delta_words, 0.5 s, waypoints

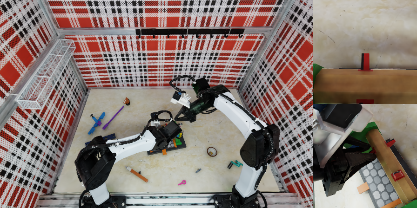R 100 656 448, -74 67 -10, 22 37 90, 0. L -7 761 433, -15 72 68, 97 -1 23, 20. Camera 886, 0 77 64, 100 0 0

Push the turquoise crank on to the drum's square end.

R tipaway 0 L right 5 up 19 near 28 tipnear 1 cw 1 tipright 1 open 1
